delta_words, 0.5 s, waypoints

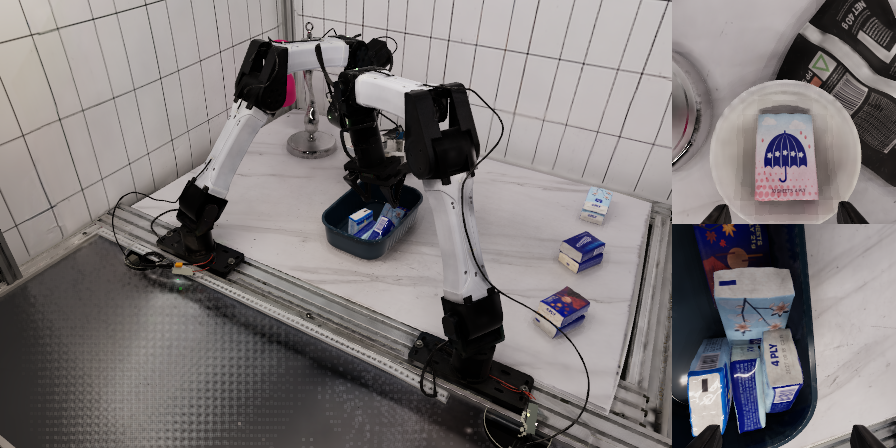R 95 589 888, 25 97 -6, 72 -22 -65, 67. L 71 596 1257, 11 91 41, 96 1 -28, 57. Camera 718, 0 59 81, 100 -1 0

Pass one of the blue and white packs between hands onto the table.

R right 8 down 13 near 4 tipaway 1 ccw 1 tipleft 1 close 16 L right 0 tipaway 0 open 1
